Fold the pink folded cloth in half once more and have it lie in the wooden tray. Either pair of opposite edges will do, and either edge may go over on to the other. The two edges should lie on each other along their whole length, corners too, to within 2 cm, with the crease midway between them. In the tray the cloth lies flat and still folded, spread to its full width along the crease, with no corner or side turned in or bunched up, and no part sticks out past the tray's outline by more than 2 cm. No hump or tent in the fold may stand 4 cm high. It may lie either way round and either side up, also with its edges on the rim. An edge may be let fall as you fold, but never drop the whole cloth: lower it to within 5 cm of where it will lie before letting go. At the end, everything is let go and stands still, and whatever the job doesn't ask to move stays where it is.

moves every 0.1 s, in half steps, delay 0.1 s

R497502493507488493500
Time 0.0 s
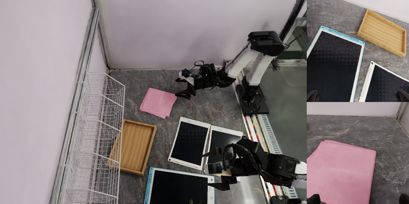C552 R527735454409540511508492599090 L545706332423561516492467594090

R496506487516476484500
R491506480523466479500
R485496478527460480500
R484492473527456480500
R488494472527454478500
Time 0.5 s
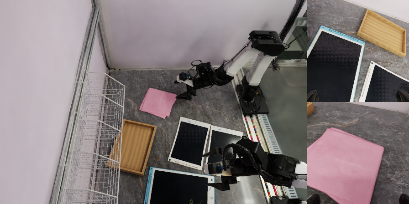C552 R526738452413550503493482598090 L545706332423561516492467594090

R492498471528454476491
R494500471528452474491
R496500473528452474486
R497504475528452472491
R501510476529454470486
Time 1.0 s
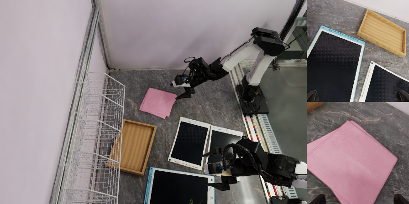C552 R524737448421561492468470590077 L545706332423561516492467594090

R506518475529454468490
R508518475529454468485
R508516475527454467491
R508514473527452467486
R508514469527452467491
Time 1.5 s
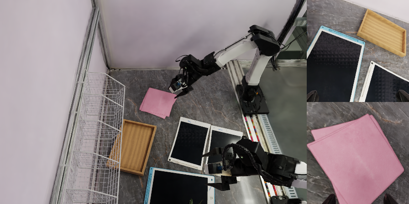C552 R521738446436576486440462570053 L545706332423561516492467594090

R510518469527452467487
R514522472527452465492
R515524478522460471500
R516524484520470475500
R516524488517476480500
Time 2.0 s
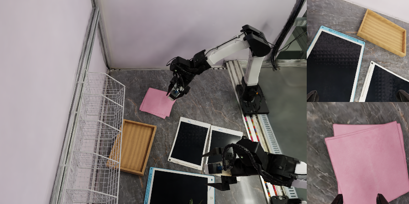C552 R520740442451586483420464548038 L545706332423561516492467594090

R510522489515480482500
R505518491514480484500
R503512492510484487500
R505506495507490491500
R507502497505494495500
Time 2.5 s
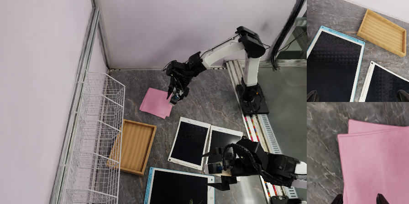C552 R521744440462591485412468535038 L545706332423561516492467594090

R505500497503496494500
R505500497
R503500496
hold
hold
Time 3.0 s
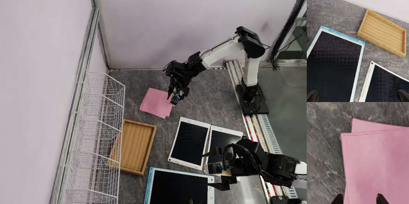C552 R521744440463592486411469533038 L545706332423561516492467594090

hold
hold
hold
hold
hold
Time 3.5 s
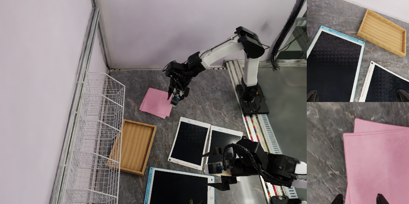C552 R522744440465593486410471532038 L545706332423561516492467594090

R497514493
R494530487
R494542487
R495546491
R498534498
R500532500
R500530500
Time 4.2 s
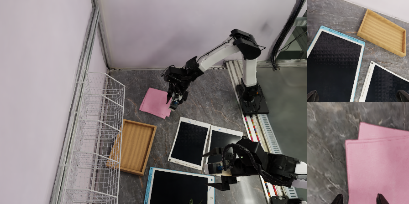C552 R520750438465593486409471530038 L545706332423561516492467594090

R504532501
R508528501
R508526501
R506524501
R506528501
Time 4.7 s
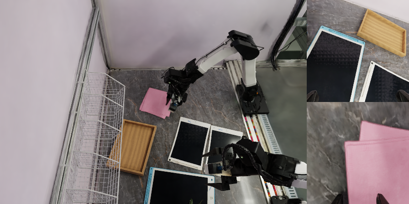C552 R520753438465592486410470530038 L545706332423561516492467594090

R508532501
R512532500
R516534500
R520534501499504494500
R522534501499504492500
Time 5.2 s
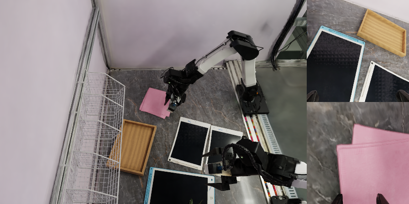C552 R518753437461591486411467530038 L545706332423561516492467594090

R524534501499504492500
R526534502499504490500
R526534502499504490500
R528534502499502490500
R528534502499502490500
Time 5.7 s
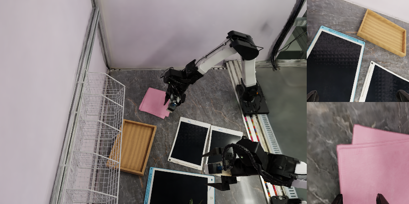C552 R517753437460590486411466531038 L545706332423561516492467594090

R528534502500502488500
R530534502500502488500
R530534502500502488500
R530534502500502488462
R530534502500502488462
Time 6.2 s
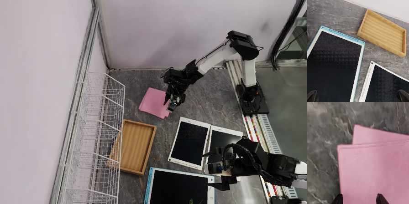C552 R517753437460590485412465531028 L545706332423561516492467594090

R526528502501502490483
R522524503501502490492
R524524503501502490492
R524524503501502490492
R524524503501502490492
R524524503501502490492
R524524503501502490492
R524524503501502490492
R524524503501502490492
R524524503501502490492
R524524503501502490492
R524524503501502490492
R518498503501500490492
R510470503501500490492
R504444503501502490492
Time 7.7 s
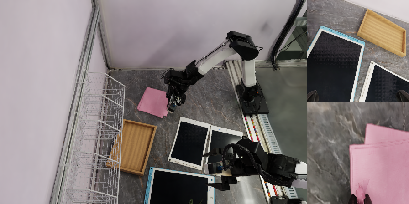C552 R518754437461591485411467532009 L545706332423561516492467594090

R493420503501500494492
R484398502
R484384502
R487372504
R491364507
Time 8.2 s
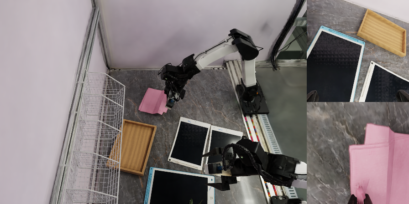C552 R516744437467593486409472532009 L545706332423561516492467594090

R495358507499500506492
R497358508
R503392507
R509426505
R515454506
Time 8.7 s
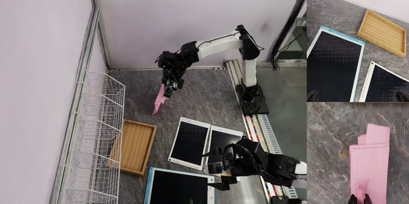C552 R513726437466593486409472532009 L545706332423561516492467594090

R509460505
R501456506499500510492
R495456503500500512492
R492462503500500512492
R492478503499500508492
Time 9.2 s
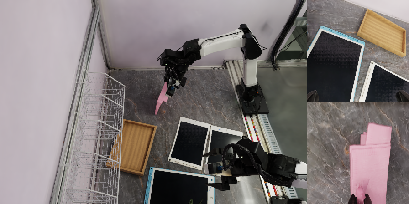C552 R516723437467593486409472531009 L545706332423561516492467594090

R493496503
R496504501
R498506500
R498506498
R498506498
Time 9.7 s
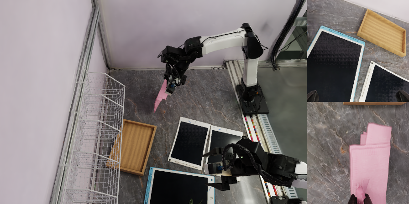C552 R515720438464592486410470532009 L545706332423561516492467594090

R498506498
R498506498
R498506498
R498506498
R500506498
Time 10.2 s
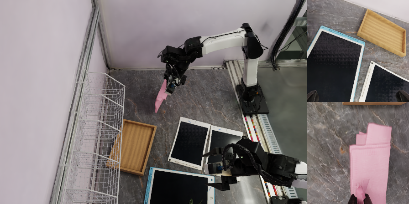C552 R515720438464592486410470532009 L545706332423561516492467594090

R500506498
R500506498
R502506498
R500506498
R500506498
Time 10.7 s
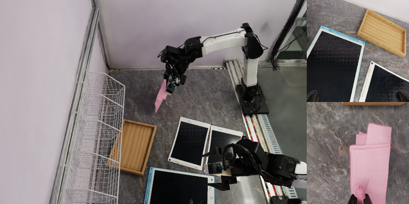C552 R515720438464592486410469532009 L545706332423561516492467594090

R502506498
R502506498
R500504498
R500504500
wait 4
R510500471500498500492
R520500442500494500492
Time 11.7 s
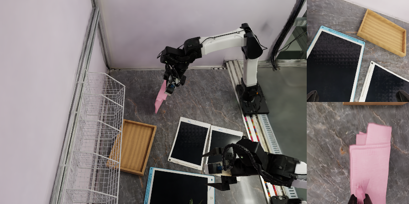C552 R515721438464592485410470531009 L545706332423561516492467594090

R524502431
R522496418502496502492
R513486423503500507492
R506482430503502508492
R496482431503504508492
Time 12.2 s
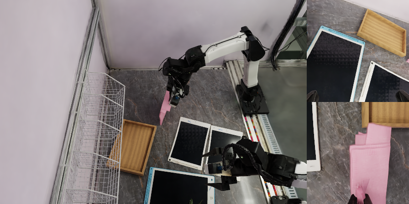C552 R518724423468593482407473525009 L545706332423561516492467594090

R486482429505506511492
R474484426505508511492
R471486445505508511492
R469488447503508510492
R470488443505510511492
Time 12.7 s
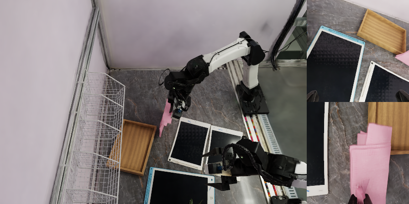C552 R518723406466592482407470521009 L545706332423561516492467594090

R464486428504508513492
R474486442503506510492
R476488442503506508492
R474488442505508509492
R466488428505508511492
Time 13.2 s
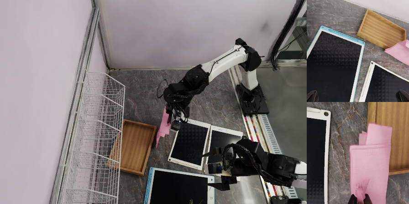C552 R514723392463591482408467521009 L545706332423561516492467594090

R479492447505506509492
R484496445505506507492
R477494446505508507492
R465490432505508509492
R477494450505506507492
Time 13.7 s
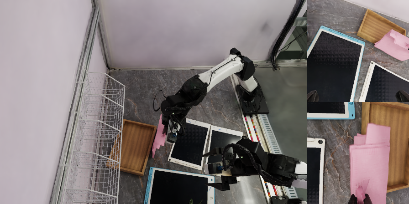C552 R509723377459589481409463520009 L545706332423561516492467594090

R463500479508506511492
R440506508512508518492
R439500514509508520492
R426506524511506524492
R417504529510506530492
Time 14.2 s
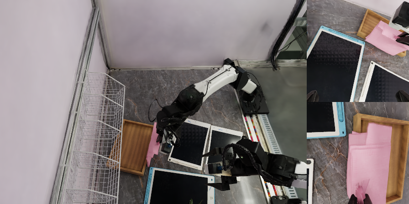C552 R503726371455588483411458519009 L545706332423561516492467594090

R401508526509504536492
R397514526509504538492
R400522524509504536492
R406530523509504534492
R431522518509504525492
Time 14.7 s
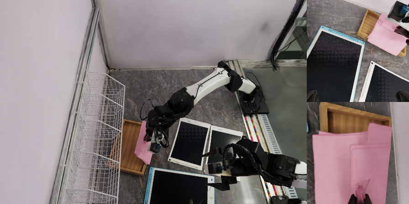C552 R489729374443581486418446518009 L545706332423561516492467594090

R439520518507504523492
R445514516507504523492
R445516516505504521492
R455516516506506517492
R466520515505506511492
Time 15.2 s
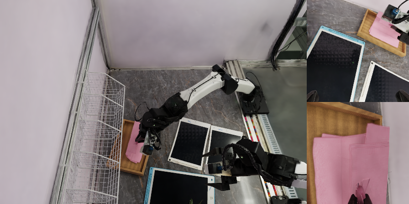C552 R479736376435575487424437516008 L545706332423561516492467594090

R474516512505506509492
R478516511503506507492
R480514511503506507492
R480512511503506507492
R478508511501506506492
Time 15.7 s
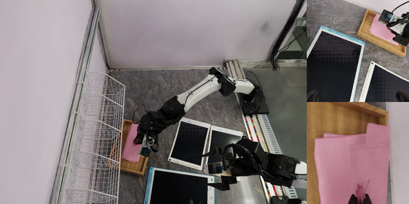C552 R477740377435575488424436515008 L545706332423561516492467594090

R480512511501506506492
R480508511501506506492
R480500509501504506492
R483496508501504506492
R485494508501504506492
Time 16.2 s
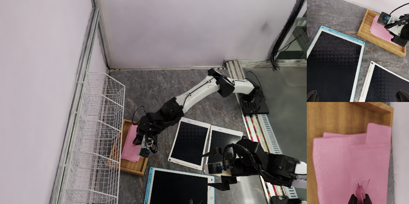C552 R477743377435575489424437516008 L545706332423561516492467594090

R483490506501504508492
R483488506501504508492
R485488504501504508492
R489490507501504506492
R493492505
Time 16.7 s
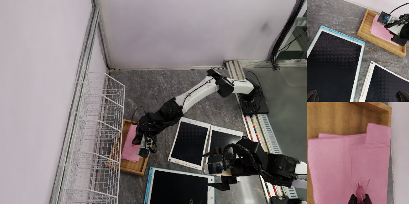C552 R475743378434574489425435516008 L545706332423561516492467594090

R495496503
hold
hold
hold
hold
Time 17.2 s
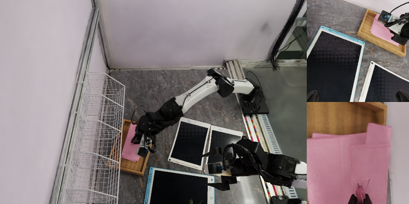C552 R474742378432573490427434517008 L545706332423561516492467594090

hold
R508512497497500492492
R517520496496500487492
R523530495495500481492
R527534496497500479492
R529534496495500479492
R529532494495500479492
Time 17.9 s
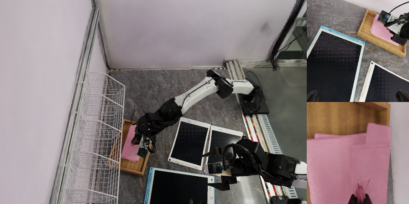C552 R475744378434575490425436517008 L545706332423561516492467594090

R531532494495500479492
R529530494495500477492
R531532494495500477492
R529528494495498479492
R529526496494498483492
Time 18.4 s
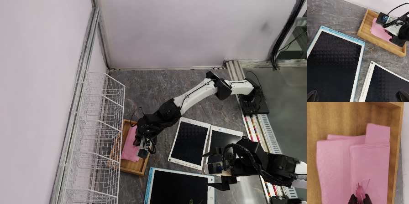C552 R477746378440579489421442519008 L545706332423561516492467594090

R523520497496498485492
R521518497496500487492
R518518499498500488492
R518518499497500490492
R514514498497500492492
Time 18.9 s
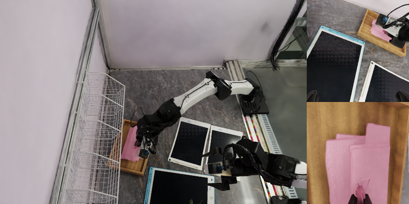C552 R478747377442581488419445519008 L545706332423561516492467594090

R512512500499500494492
R510510501
R506510501
R504506501
R502504502
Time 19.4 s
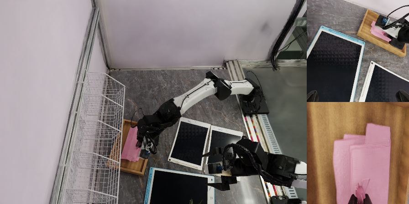C552 R480749377445583487417448520008 L545706332423561516492467594090

hold
hold
hold
hold
hold
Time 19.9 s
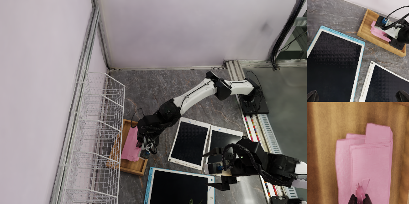C552 R480749377445583487417448520008 L545706332423561516492467594090

R500500500500500500518
R500500500500500500519
R500500500500500500516
hold
hold
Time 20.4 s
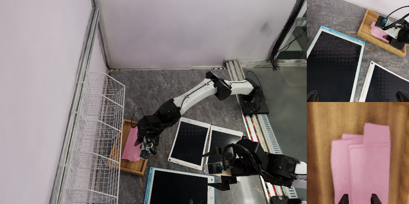C552 R480749377446583487417448520026 L545706332423561516492467594090

hold
R506474501
R514448504
R531422512500500500506
R546394519500500502506
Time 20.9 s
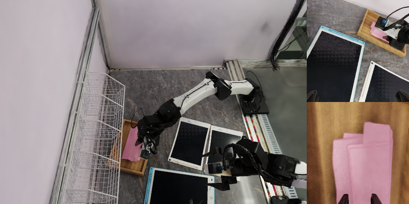C552 R481750377446584488416449519026 L545706332423562516492467594090

R570372534497500506508
R577354541494500511504
R581352544492502515506
R575354539491500519500
R543392522492500517500
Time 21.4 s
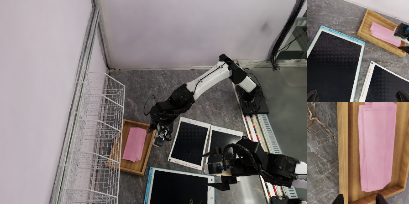C552 R498736388451587490413453518038 L545706332423562516492467594090

R518426505494500515500
R495454491494500511500
R497470492497500508500
R497472492497500508500
R497470492497500508500
R497472493497500508500
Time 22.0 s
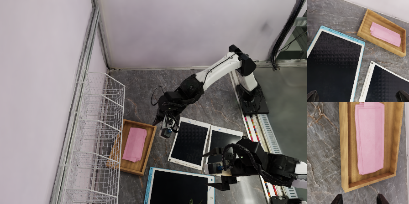C552 R502727390448585489415451519039 L545706332423562516492467594090

R497472495497500508500
R494472497497500508500
R496476499497502506500
R496482499
R498492500
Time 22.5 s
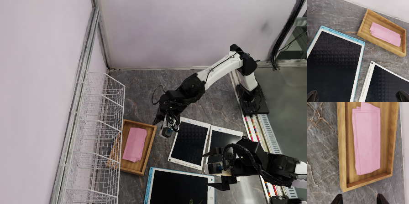C552 R502725389446583488416449520039 L545706332423562516492467594090

R498496500
hold
hold
R498496498
hold
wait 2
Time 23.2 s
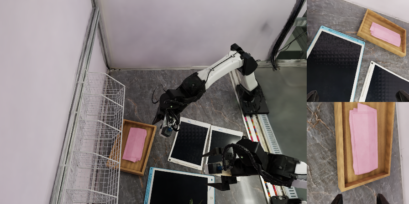C552 R502724389445583487417448520039 L545706332423562516492467594090

R502506502
R502506502
R502504500
R502504502
R502504502
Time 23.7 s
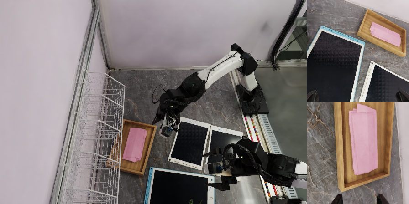C552 R502723389445583487417448520039 L545706332423562516492467594090

R502504500
R502504500
R502504500
R502504502
R502504502
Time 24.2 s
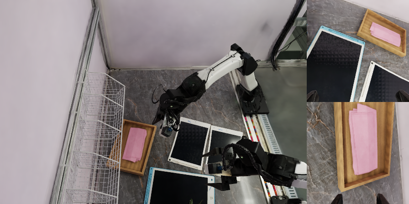C552 R502723389445583487417448520039 L545706332423562516492467594090

R500504500
R500504500
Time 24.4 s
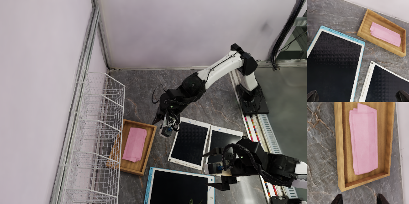C552 R502724389445583487417448520039 L545706332423562516492467594090

done
